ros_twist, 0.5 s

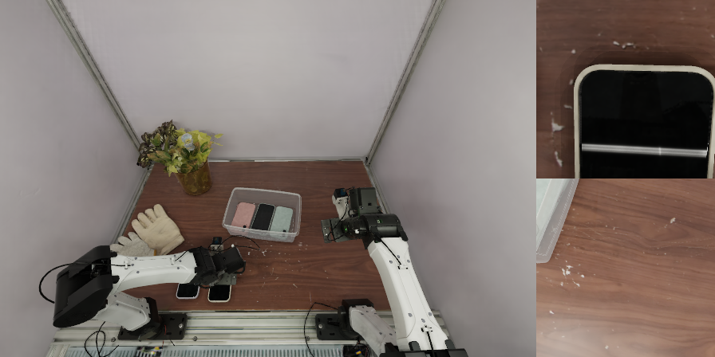R 239 -284 205, 48 9 -88, 18 -98 0, 93. L 157 119 35, 32 7 -95, 2 -100 -6, 89. Camera -132 -70 871, 66 1 -75, 0 -100 -2

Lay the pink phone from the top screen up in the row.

right_twist: {linear: {x: 0.000, y: 0.000, z: 0.000}, angular: {x: 0.00, y: 0.00, z: 0.00}}
right_gripper: {position: 0.094}
left_twist: {linear: {x: 0.103, y: -0.070, z: 0.210}, angular: {x: -0.12, y: -0.18, z: -0.12}}
left_gripper: {position: 0.090}
